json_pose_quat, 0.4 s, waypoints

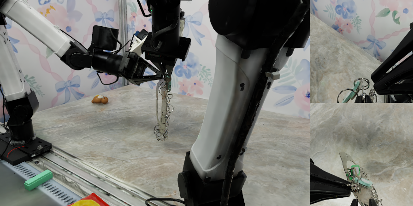R 218 -69 240, 50 31 -81, 33 -93 -15, 11. L 228 -30 222, 22 -97 -15, -83 -26 50, 2. Camera -304 -423 361, 76 57 -31, 60 -80 -1
{"right": {"position": [0.218, -0.069, 0.240], "rotation": [0.122, -0.941, -0.139, -0.281], "gripper": 0.011}, "left": {"position": [0.228, -0.030, 0.222], "rotation": [0.527, 0.693, -0.304, 0.387], "gripper": 0.002}}

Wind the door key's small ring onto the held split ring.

{"right": {"position": [0.226, -0.060, 0.244], "rotation": [0.136, -0.917, -0.126, -0.353]}, "left": {"position": [0.229, -0.028, 0.223], "rotation": [0.601, 0.718, -0.166, 0.311], "gripper": 0.000}}
